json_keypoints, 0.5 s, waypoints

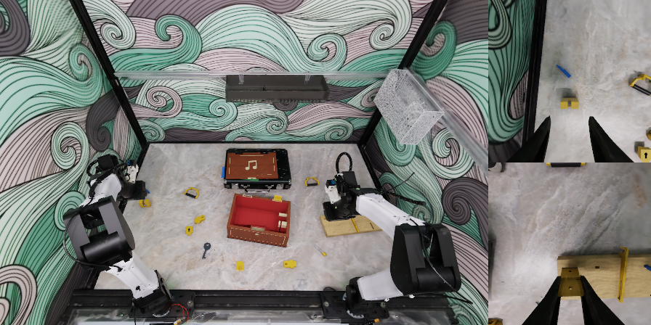R 294 -287 60, 29 3 -96, 10 -99 0, 28. L 361 462 103, 42 4 -91, 9 -100 0, 53. Camera -139 40 871, 65 1 -76, 0 -100 0
{"right": {"points": [259.3, -289.6, 175.0, 292.0, -262.9, 60.2, 296.8, -310.2, 60.4]}, "left": {"points": [311.2, 457.0, 211.5, 364.8, 425.4, 102.5, 357.8, 498.4, 102.6]}}

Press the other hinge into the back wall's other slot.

{"right": {"points": [259.7, -289.9, 184.1, 294.0, -276.6, 69.4, 296.0, -296.5, 69.5]}, "left": {"points": [310.7, 457.1, 211.2, 364.4, 426.1, 102.3, 357.3, 498.3, 102.4]}}
